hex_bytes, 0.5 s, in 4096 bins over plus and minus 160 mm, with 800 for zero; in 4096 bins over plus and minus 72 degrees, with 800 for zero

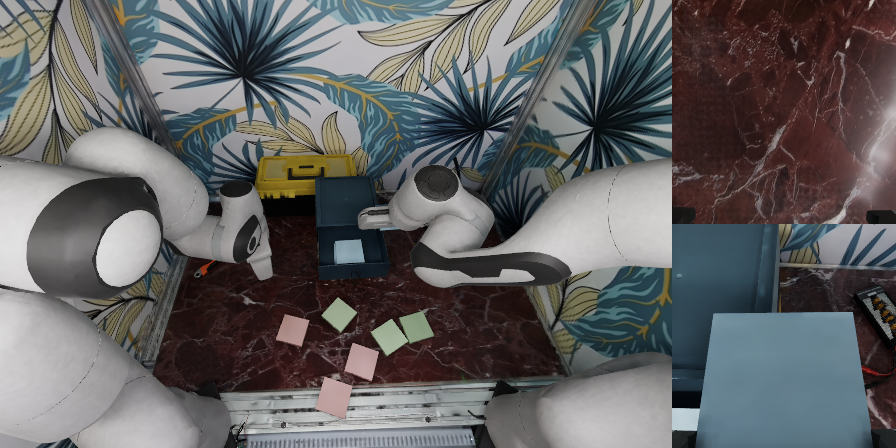R 157 600 485, -5 91 42, 99 1 11, 75. L -212 747 474, 0 100 0, 39 0 -92, 78. Camera 872, 1 78 63, 100 -1 0

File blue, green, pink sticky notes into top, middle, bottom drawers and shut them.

5793F88377FD78C80B1C3800800800800800800006
